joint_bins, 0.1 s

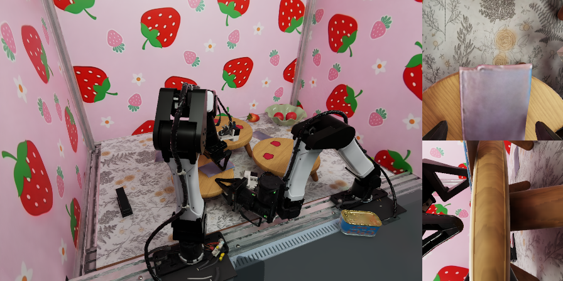R joints 88 135 54 83 58 88, 157 159 85, 86 50 2, 2 0 -100, 19. L joints -29 84 65 -61 10 47, 232 142 124, 6 -24 -97, -97 -23 0, 84. Camera -410 397 612, 81 -30 -51, -35 -94 -1

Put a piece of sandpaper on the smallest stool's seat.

128 128 128 128 128 128 0 127 129 129 126 127 128 213
